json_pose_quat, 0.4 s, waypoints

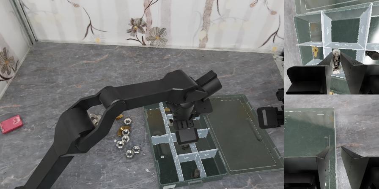R 345 -380 65, 47 24 -85, 24 -96 -14, 22. L 324 -88 56, 31 -7 -95, -93 -23 -29, 13. Camera -120 2 701, 64 5 -76, 8 -100 0
{"right": {"position": [0.345, -0.380, 0.065], "rotation": [0.098, -0.957, -0.097, -0.255], "gripper": 0.022}, "left": {"position": [0.324, -0.088, 0.056], "rotation": [0.069, -0.770, 0.617, -0.145], "gripper": 0.013}}

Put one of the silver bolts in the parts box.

{"right": {"rotation": [0.097, -0.957, -0.096, -0.254], "gripper": 0.023}, "left": {"position": [0.323, -0.088, 0.033], "rotation": [0.071, -0.768, 0.619, -0.144], "gripper": 0.005}}
